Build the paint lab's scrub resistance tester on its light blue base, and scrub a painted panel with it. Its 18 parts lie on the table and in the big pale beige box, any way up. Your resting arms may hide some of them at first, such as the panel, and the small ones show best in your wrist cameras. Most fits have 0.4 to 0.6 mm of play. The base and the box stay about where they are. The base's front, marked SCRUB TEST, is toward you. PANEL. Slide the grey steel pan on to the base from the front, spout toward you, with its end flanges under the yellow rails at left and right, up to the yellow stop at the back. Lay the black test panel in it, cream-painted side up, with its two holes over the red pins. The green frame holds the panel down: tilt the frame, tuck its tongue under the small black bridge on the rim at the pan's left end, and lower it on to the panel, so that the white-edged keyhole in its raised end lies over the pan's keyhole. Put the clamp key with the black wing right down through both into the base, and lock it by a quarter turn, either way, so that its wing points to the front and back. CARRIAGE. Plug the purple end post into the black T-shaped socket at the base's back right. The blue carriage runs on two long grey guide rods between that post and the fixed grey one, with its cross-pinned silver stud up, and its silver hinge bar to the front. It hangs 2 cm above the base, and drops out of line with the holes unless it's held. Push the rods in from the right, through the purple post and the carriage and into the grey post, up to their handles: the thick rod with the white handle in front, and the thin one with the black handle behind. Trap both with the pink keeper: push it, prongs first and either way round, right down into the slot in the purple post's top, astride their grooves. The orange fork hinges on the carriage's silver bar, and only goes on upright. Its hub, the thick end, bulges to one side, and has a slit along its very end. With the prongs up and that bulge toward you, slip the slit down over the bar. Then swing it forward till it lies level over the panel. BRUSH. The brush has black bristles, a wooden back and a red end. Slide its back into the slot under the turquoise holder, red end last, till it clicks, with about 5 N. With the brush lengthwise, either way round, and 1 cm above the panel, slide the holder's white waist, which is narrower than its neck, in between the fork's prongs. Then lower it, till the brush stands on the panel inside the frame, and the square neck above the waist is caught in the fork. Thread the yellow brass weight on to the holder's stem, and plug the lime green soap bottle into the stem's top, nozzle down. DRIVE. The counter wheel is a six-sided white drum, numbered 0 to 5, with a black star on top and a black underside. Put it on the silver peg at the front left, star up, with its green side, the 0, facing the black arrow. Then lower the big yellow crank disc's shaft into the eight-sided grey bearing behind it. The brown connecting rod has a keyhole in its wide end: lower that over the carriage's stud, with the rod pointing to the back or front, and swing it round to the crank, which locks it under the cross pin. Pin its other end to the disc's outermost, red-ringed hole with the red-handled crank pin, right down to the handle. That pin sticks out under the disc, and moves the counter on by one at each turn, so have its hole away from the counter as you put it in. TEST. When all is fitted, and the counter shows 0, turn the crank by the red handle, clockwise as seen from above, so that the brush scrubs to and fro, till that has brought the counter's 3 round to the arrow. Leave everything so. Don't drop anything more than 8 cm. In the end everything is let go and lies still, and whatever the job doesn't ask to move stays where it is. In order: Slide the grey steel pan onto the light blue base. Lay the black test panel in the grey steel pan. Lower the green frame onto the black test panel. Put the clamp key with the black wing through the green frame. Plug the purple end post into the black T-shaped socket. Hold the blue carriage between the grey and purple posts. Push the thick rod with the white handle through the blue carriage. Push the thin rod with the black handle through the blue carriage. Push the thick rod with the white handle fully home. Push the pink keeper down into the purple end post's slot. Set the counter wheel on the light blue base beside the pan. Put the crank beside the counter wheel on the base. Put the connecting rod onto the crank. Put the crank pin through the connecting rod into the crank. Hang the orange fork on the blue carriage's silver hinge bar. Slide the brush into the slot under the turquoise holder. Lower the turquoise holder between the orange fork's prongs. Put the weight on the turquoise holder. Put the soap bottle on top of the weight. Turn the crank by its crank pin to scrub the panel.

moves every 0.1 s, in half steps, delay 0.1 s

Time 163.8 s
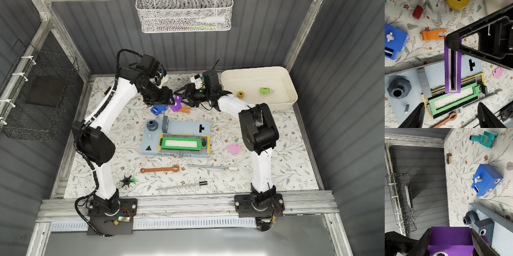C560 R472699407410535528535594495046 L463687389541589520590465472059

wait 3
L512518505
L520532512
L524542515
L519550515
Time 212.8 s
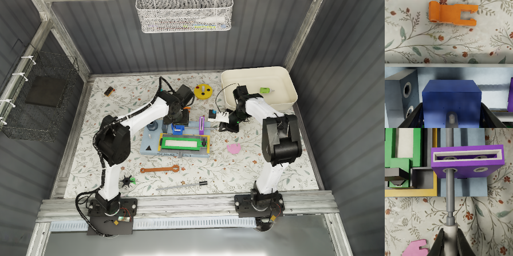C560 R521723376447585502507502600016 L472718385504596528600499492060

R477500508
R475500509
R472500508
R471500509
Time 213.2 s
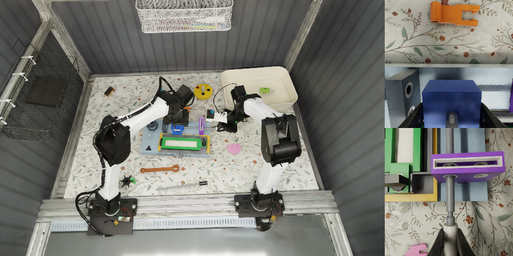C560 R519723376447585502507502600016 L471718385503596528600500492060

R471500509
R468500508 L504500500
R464500510 L507500501
R464500508 L507502501
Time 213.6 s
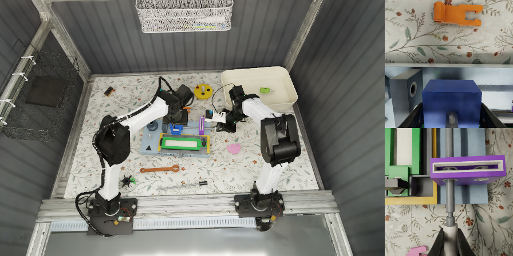C560 R518723376448585503508501600016 L470717385501596528600501492060

R460498510 L509502500
R455498508501498506500 L511502499
R452498508502498508500 L511504499
R500500500500500500500 L511504499
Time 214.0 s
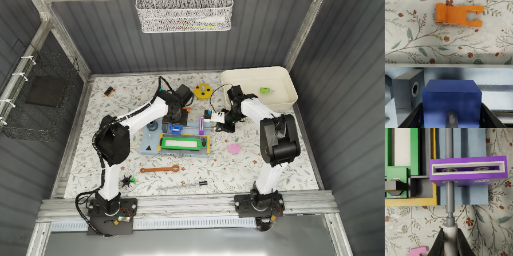C560 R518724376450587503509501600016 L470717385501596529600502492060

L512504498
L511504499
R496500502 L511504499
R496500502 L504504498
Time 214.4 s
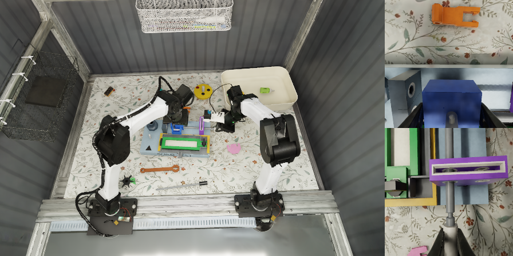C560 R518724376451587503509502600016 L472717385504596529600499491060

R496500502 L490506498
R496500502 L484506500
R496500502 L484506500
R499498503 L486506499499500503500
R502496504 L488504495
